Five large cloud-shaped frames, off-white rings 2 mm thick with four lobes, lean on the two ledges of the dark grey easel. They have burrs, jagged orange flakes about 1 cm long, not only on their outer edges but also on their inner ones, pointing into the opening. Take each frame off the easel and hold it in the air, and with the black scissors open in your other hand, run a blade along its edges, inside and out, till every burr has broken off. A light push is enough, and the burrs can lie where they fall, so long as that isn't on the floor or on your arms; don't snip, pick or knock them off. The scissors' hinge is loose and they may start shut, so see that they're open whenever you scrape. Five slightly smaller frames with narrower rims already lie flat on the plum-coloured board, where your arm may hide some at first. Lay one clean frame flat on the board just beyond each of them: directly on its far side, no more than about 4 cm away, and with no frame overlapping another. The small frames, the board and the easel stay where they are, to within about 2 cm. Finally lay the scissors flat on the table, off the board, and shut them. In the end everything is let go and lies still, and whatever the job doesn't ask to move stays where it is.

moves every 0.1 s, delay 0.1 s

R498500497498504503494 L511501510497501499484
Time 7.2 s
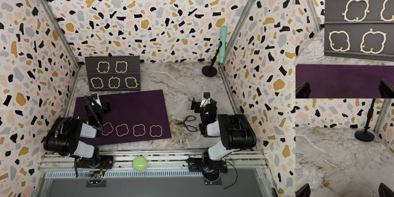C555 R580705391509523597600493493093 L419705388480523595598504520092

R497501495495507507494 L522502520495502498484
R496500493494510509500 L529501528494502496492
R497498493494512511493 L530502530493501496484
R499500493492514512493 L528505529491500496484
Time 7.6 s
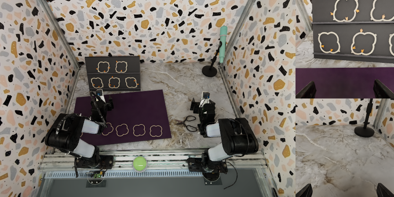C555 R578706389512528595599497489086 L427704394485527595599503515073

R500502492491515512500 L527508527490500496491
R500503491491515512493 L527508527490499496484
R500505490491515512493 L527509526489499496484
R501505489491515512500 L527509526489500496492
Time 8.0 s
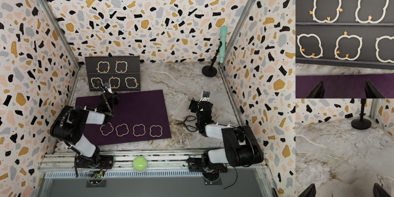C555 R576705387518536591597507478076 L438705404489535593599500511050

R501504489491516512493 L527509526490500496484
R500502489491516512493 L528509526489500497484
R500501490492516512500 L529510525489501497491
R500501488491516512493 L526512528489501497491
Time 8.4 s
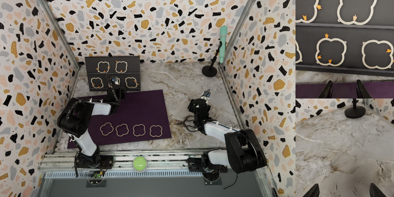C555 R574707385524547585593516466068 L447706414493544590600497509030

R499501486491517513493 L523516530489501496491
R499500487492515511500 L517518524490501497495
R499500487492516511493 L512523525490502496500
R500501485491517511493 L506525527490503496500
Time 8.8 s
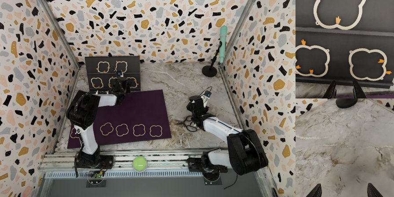C555 R572707382527557577585523453060 L454709424495551586600495508022

R500500487492515510500 L504522527492503496500
R499502486491516511493 L500515517495502497500
R499505483489517512493 L499507506497501498500
R496506482487518513490 L500501503
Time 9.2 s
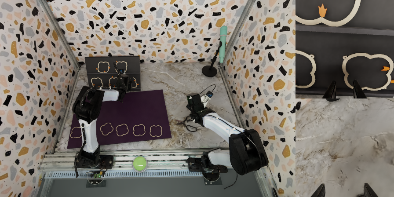C555 R571706380529566569575529440050 L456716430499558582600493506022

R494505481486519514493 L500500503
R493507479485519515490 L500499504
R493507477485519516493 L499499504
R493508476485519516490 L499499504
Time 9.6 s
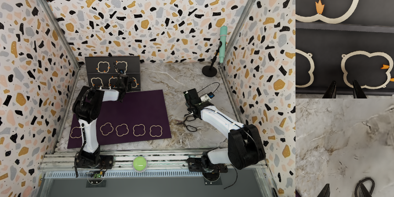C555 R569706378530576558561532427039 L457716430500558581600493505022

R492507476484519516493 L499500503
R492507477484519516490 L498501501
R492506477484519516493 L499502500
R493506476485519516490
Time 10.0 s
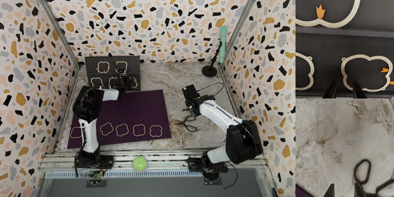C555 R565707373523588542540531414025 L457716431500558581600492505022

R493506476484519516493
R494506477484519516490
R493506478484518515494
R493508479485517515494
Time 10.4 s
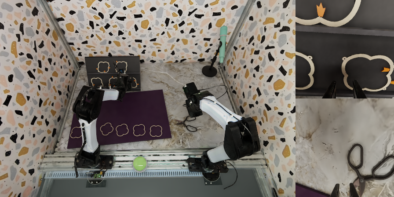C555 R563709369514595528519525405013 L456716431500558581600492505022

R492509479485517514500
R493512480486515513492
R493514482487514512495
R495516486490510508500
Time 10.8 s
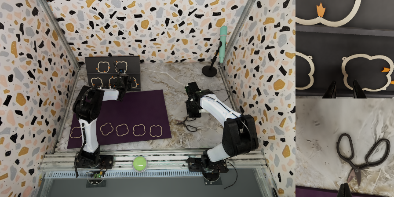C555 R560711365502599517502517401000 L456716431500558581600492505022

R498519487492507504500
R500520488494504502500
R502518491495503501500
R502515493496502500500
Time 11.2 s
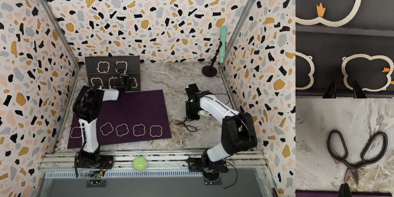C555 R558716363497599512495512401000 L456716431500558581600492505022

R503513494496502499500
R503514493496502499500
R503514493496502499500
R504512492496502499500
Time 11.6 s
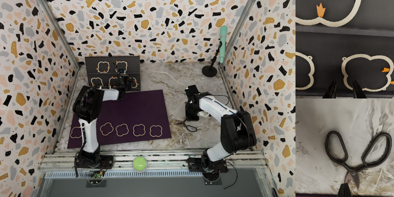C555 R558719364496599512494512401000 L456716431500558581600492505022

R504509492496502499500
R504506492496502499500
R504505492496502499500
R504505491496501498500
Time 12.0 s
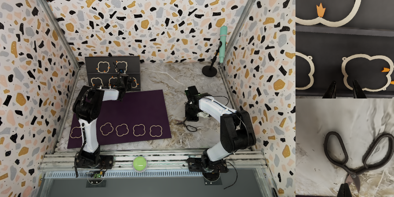C555 R558720364496599513494513401000 L456716431500558581600492505022

R504505491495501498500
R504505492496501498500
R504503493496501499500
R503502495
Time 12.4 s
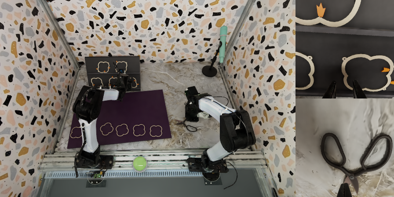C555 R558721363496599511493511401000 L456716431500558581600492505022

R502501496
R500500498
hold
hold
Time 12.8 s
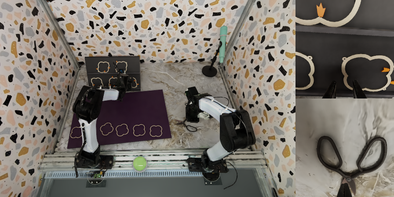C555 R559721362497600509493508401000 L456716431500558581600492505022

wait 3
R499504500500500499500
R499508499499499499500
R499510498498499499500
R499511499498499499500
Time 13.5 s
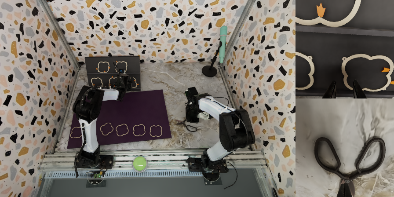C555 R559723361498600507492507400000 L456716431500558581600492505022

R498510500
R498509500499499499500
R497509500
R497506501
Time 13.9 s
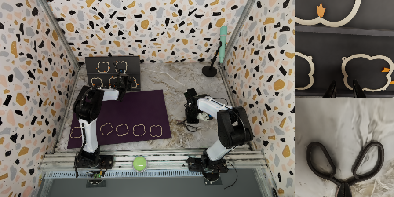C555 R560726360498600503492503400000 L456716431500558581600492505022

R497503502
R498501502
R498501502
R498501502
R498501502
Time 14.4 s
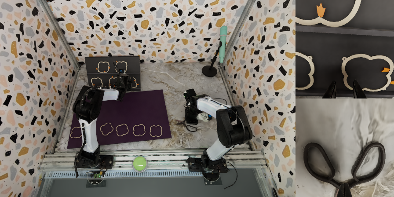C555 R559727360499600503493503400000 L456716431500558581600492505022

R498501501
hold
hold
hold
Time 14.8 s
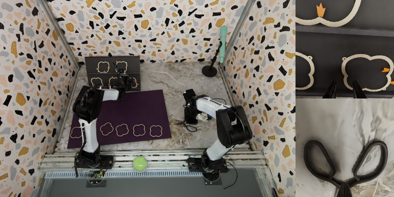C555 R559727360498600504493504400000 L456716431500558581600492505022

hold
R501503500499500500500
R501506500498500499500
R501508500497500499500
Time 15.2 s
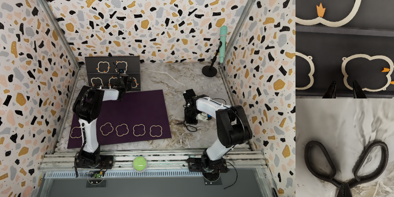C555 R559727360499600504493504400000 L456716431500558581600492505022

R500509500497500499500
R500505501
R500505502
R500506502499500500500
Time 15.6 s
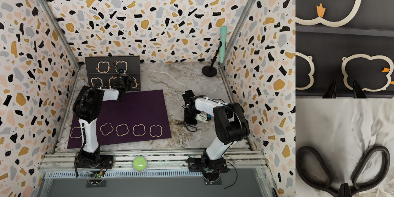C555 R559730360500600500493500400000 L456716431500558581600492505022

R500505501
R500507500
R500506501498500500500
R500505501
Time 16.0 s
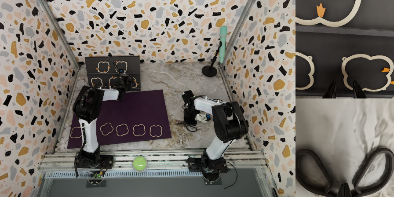C555 R559732360500600499493499400000 L456716431500558581600492505022

R500507500
R500500500500500500500
hold
R500499500
R500498500
R500497499
R500496499
R500496499
R500495499
R500494499
R500494499
R500493499
R500492499
R500492499499500500534
R500492499499500500534
R500492500500500500522
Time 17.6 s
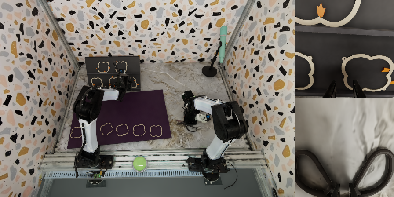C555 R559732360501600498493498400023 L456716431500558581600492505022

R499492502
R499492502
R499493503
R499494502501500501491
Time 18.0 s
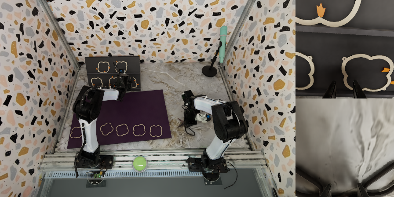C555 R559731359501600497493497400034 L456716431500558581600492505022

R500496502501500501491
R500497501501500501494
hold
hold
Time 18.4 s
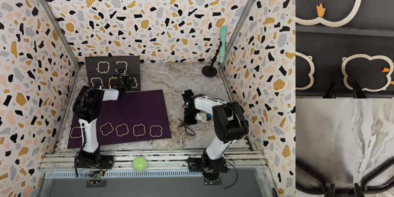C555 R559730360501600498493499400026 L456716431500558581600492505022

hold
R500479500
R500456500
R499458504500492500505
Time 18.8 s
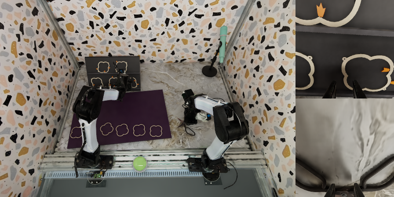C555 R559727360500600499493499400025 L456716431500558581600492505022

R500474504499485500505
R502496499495479499508
R502504500494476498505
R500504506496474499507
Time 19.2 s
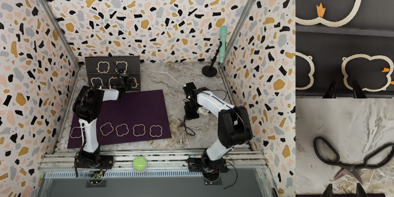C555 R558717363500600502506502400033 L456716431500558581600492505022

R499504510497473499505
R499504510498472499508
R500504511498472499506
R500504511498472500508
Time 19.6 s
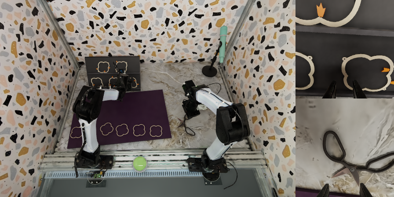C555 R557716366500600501530501405042 L456716431500558581600492505022

R501504511498473500505
R501504512498473500508
R500504512498473500506
R499506512498473500507
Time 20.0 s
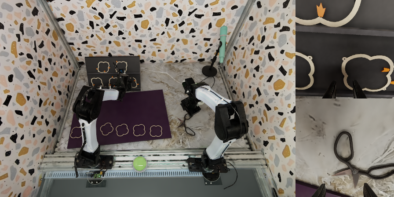C555 R557715370500600502554502416052 L456716431500558581600492505021

R499507511498474500505
R500511508498480500500
R500514505498487500500
R500516504498492500500
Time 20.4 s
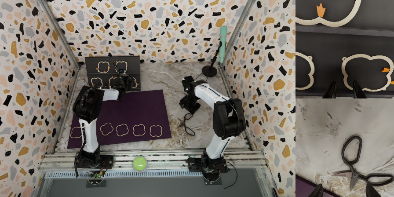C555 R557715372500600501571501429058 L456716431500558581600492505021

R500517505498494500500
R500519505499495501500
R500517504499496501500
R500514503
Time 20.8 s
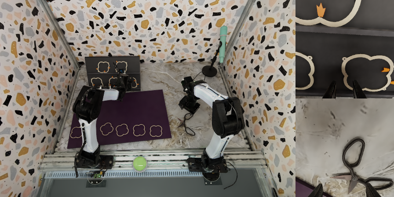C555 R557717373500600501575501434058 L456716431500558581600492505021

R501513501
R501513500
R501513500
R501513500
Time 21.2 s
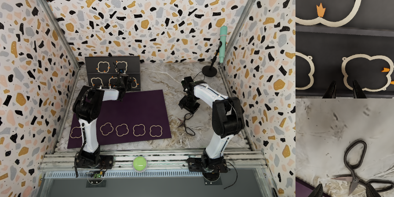C555 R557717374500600502576501435058 L456716431500558581600492505021

R500511500
R500506500
hold
hold
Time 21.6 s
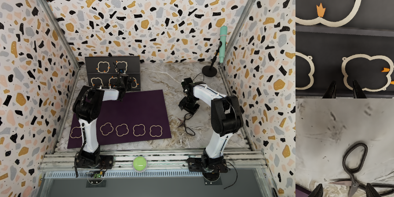C555 R557720374499600500576500435058 L456716431500558581600492505021

hold
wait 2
R504506498500505500500
R507510497500508499500
R508513497500510500500
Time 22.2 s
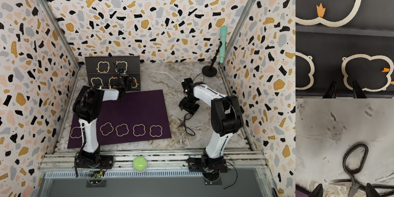C555 R557722373499600499575500434058 L456716431500558581600492505021

R505507501501508500500
R504506503502508500500
R503506504502508500500
R504507502501508500500
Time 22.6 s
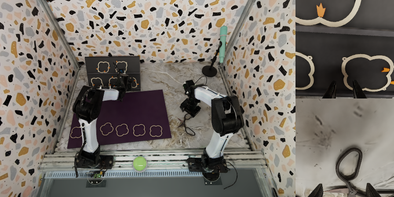C555 R559724372499600499571500430058 L456716431500558581600492505021

R505507501500508500500
R505508501500508499500
R504508500500508499500
R502505500500506499500
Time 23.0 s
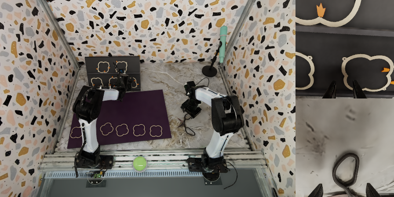C555 R561727372499600499567500425058 L456716431500558581600492505021

R502502501501505499500
R501501502501503500500
R502501501
hold
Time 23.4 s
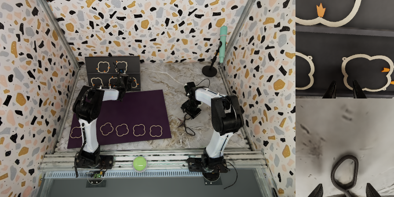C555 R561728372499600499565500424058 L456716431500558581600492505021

hold
hold
hold
R500504500 L500506502
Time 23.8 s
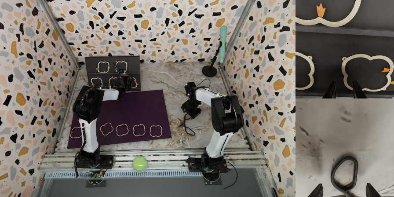C555 R561728372499600500564500423058 L456716431500558581600492505021

R500507501 L501510503
R500508500 L501513504501500499500
R500508501 L501514505
R500507501 L502511505
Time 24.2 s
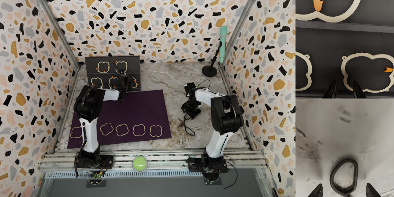C555 R561729372499600500563501423058 L457718431500559581600492505021

R500506501 L502510504
R500505501 L501508504
R500505500 L501508504501500498500
R500506500 L502509504
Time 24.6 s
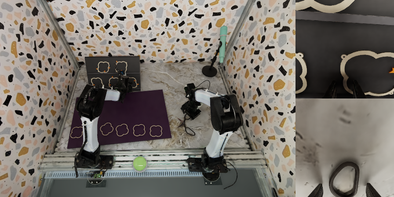C555 R561731372499600500563501423058 L457721432500558581600492505021

R500505500 L502507504
R500504500 L501505503
R500502501 L501504503
L501504503
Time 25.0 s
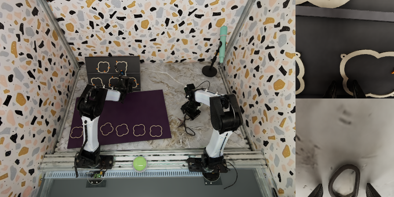C555 R561732372499600500563501422058 L457722432500558581599492506021

L501503503
L501504503
L501504503
L501504503
L501504503
R500501500500500499460 L501504503501500498479
R500501500500500499460 L501504503501500498479
R500501500500500500462 L501504501501500498494
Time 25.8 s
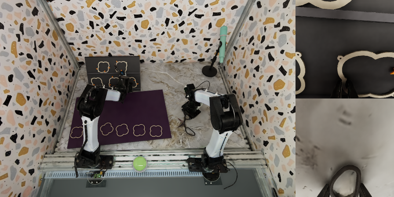C555 R561732372499600500563501422039 L457722433500557582599491506007

R500501500500500500463 L501505500
R500501500500500499463 L501505500
L501505500
R500479500501500501490 L501492492
R500457500502499502490 L501479484
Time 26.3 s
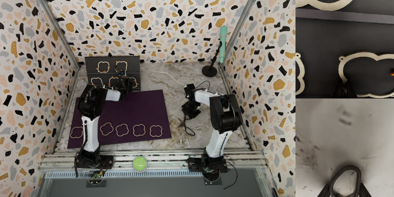C555 R561732372499600500563501422039 L457722433500557582599491506006

R494445507504498504490 L503473471501504500496
R488438516508498507490 L505467461502508501496
R487450514507498507490 L506472466502509502496
R482466515506497508490 L513478472503513503496
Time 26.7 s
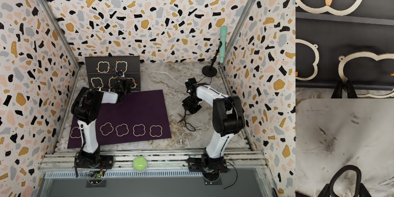C555 R560720376496600504563505422039 L455715426501556583599490505006

R476475519506496509490 L517484477503515504496
R471477527508495510490 L518486476503517505496
R466480534509495511490 L521480478504519505496
R463483535509494512490 L522474480506520504496
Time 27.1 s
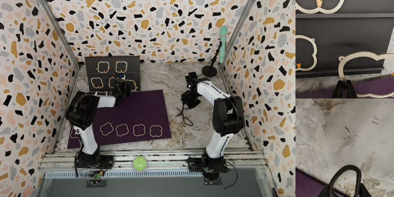C555 R555714383490599509563514424039 L458712419508555583600494494006

R462483537510495512490 L523474481507520504496
R462481539511495512490 L523476480507520504496
R461479541512495513490 L524479479507520505496
R460479540512496513490 L524479478506521505496
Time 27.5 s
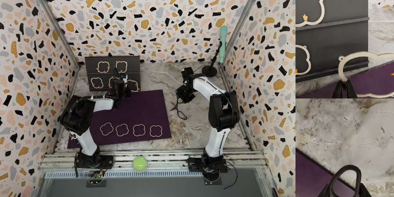C555 R547712393481597515565524428039 L462706415519551584598498479006

R460479540512496513490 L523478478507521505496
R460478540512496513490 L523478478507521505496
R459477541512495513490 L523480477506521505496
R459476541513495514490 L524482478505521505496
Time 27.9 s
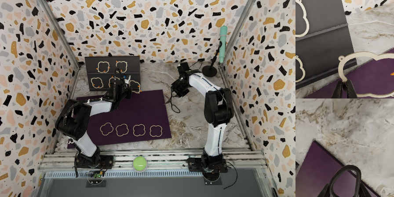C555 R538710404471593522564536432039 L467700410531547583593503463006

R459476541513495514490 L523485478505520505496
R459476540513495514490 L522488478504520505496
R458474541513495514490 L523492483503520506496
R458473541513495514490 L523495489503519506496
